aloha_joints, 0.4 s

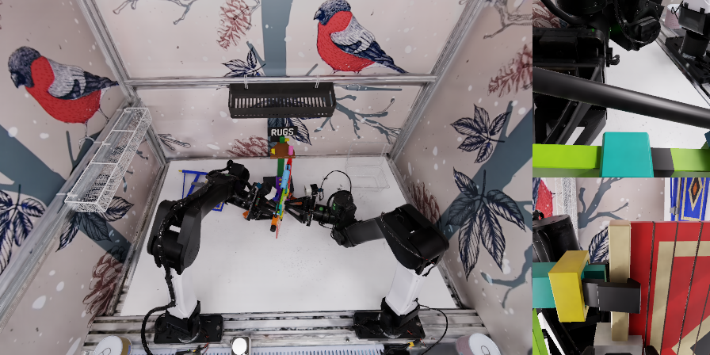R joints 24 107 39 64 -48 88, 341 -13 171, 30 95 -2, -2 -2 -100, 25. L joints -19 110 82 -53 73 78, 301 27 190, -27 -91 -31, -96 27 3, 26. Camera -126 65 876, 65 -1 -76, -2 -100 -1
[-0.336, 1.914, 1.427, -0.919, 1.269, 1.370, 0.28, 0.427, 1.864, 0.685, 1.123, -0.831, 1.542, 0.28]

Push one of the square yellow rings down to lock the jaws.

[-0.338, 1.917, 1.400, -0.936, 1.196, 1.394, 0.00, 0.426, 1.867, 0.686, 1.139, -0.836, 1.545, 0.00]
